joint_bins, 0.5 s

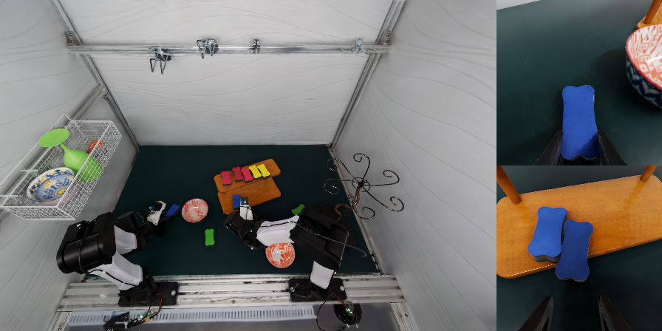R joints 59 100 44 1 38 41, 280 -46 36, 75 5 -65, 8 -100 1, 43. L joints 23 94 12 40 44 33, 300 304 21, 77 -43 -48, -50 -87 -1, 29. Camera -131 -45 879, 64 -2 -76, -2 -100 1

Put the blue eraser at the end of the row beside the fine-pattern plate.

128 127 127 130 127 127 121 128 129 128 128 126 128 48
